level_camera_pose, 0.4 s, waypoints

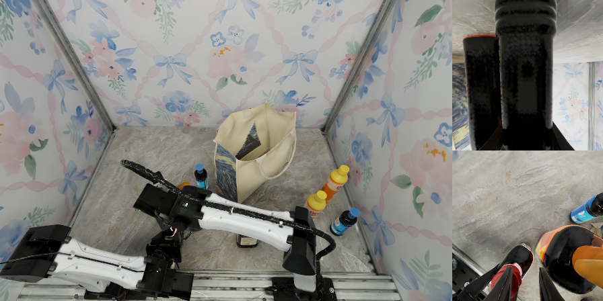R -168 638 297, -33 81 48, 82 0 57, 27. L -184 746 261, 2 39 92, -100 -2 3, 39. Camera 856, 0 77 64, 100 0 0
R458659324467581548582500557027 L454686315502539592400498503039

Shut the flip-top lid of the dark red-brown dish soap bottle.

R457663323467583546581500559026 L453687315501541591400499502000
